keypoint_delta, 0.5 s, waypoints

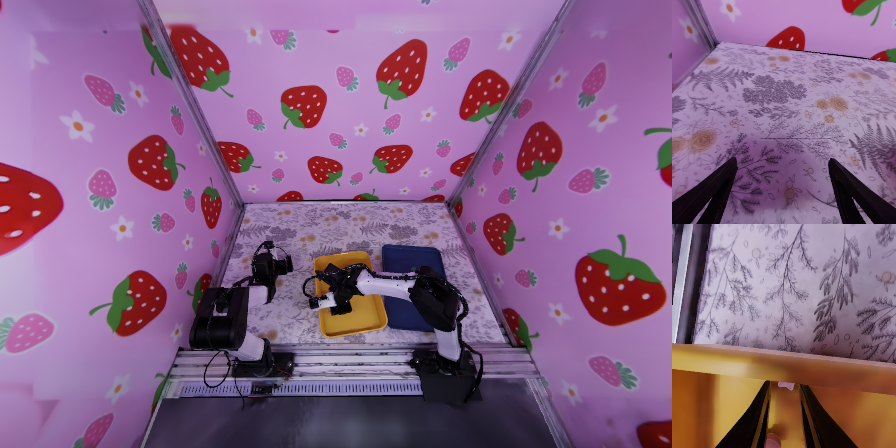R -14 867 283, -34 93 -13, -27 4 96, 30. L -249 825 485, -2 51 86, 100 -7 6, 93. Camera 889, 0 78 63, 100 0 0

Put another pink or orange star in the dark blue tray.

R496501503495499499492497508 L500500500500500500500499500
